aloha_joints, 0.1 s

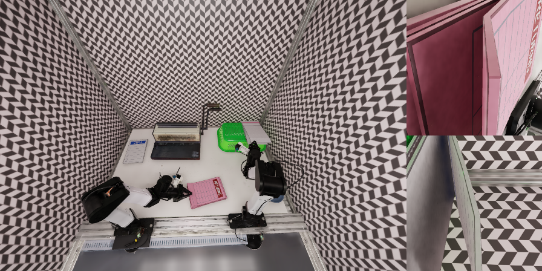R joints -12 97 27 67 11 -90, 415 -428 159, 92 -39 -6, 6 -1 100, 2. L joints -48 89 15 39 33 -74, 145 8 43, 5 -88 -48, 12 -47 88, 2. Camera -126 -61 883, 65 -3 -76, -5 -100 0
[-0.838, 1.557, 0.263, 0.685, 0.575, -1.292, 0.03, -0.218, 1.691, 0.473, 1.170, 0.185, -1.567, 0.03]

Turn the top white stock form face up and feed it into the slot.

[-0.838, 1.557, 0.263, 0.684, 0.575, -1.292, 0.25, -0.205, 1.621, 0.459, 1.114, 0.187, -1.536, 0.00]
